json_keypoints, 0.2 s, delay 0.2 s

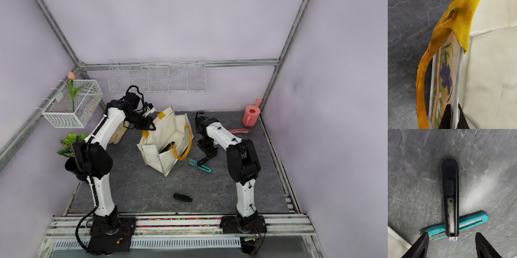R 340 -150 81, -2 0 -100, -82 -57 1, 57. L 439 144 190, 17 -50 -85, -37 -83 41, 5. Camera -124 -86 878, 63 1 -78, -1 -100 -2
{"right": {"points": [342.3, -150.3, 200.6, 371.7, -128.4, 80.0, 308.9, -172.4, 81.1]}, "left": {"points": [419.0, 203.9, 292.6, 434.8, 133.8, 195.6, 444.0, 154.5, 185.4]}}

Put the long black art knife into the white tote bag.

{"right": {"points": [349.1, -158.4, 157.7, 378.8, -135.4, 37.2, 315.9, -181.4, 38.2]}, "left": {"points": [418.9, 203.9, 292.6, 435.8, 135.8, 194.7, 443.3, 152.5, 186.5]}}
